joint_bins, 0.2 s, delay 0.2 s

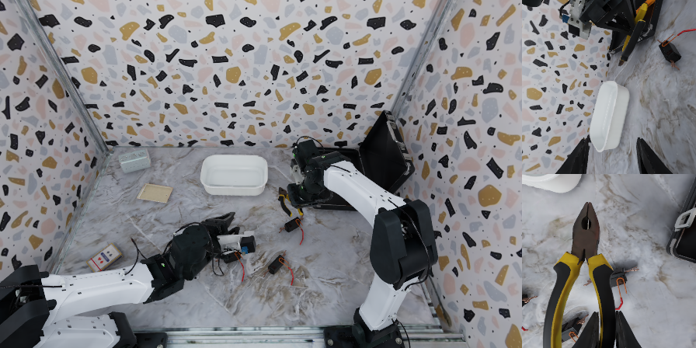R joints 20 100 82 -56 -4 9, 357 -160 136, 23 15 -96, 21 -97 -10, 14. L joints -54 71 28 25 -19 58, 263 33 182, 80 -53 -29, -46 -22 -86, 46. Camera -145 -12 855, 66 -4 -75, -3 -100 3

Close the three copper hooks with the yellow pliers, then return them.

134 127 129 125 127 132 0 125 133 136 122 130 134 123
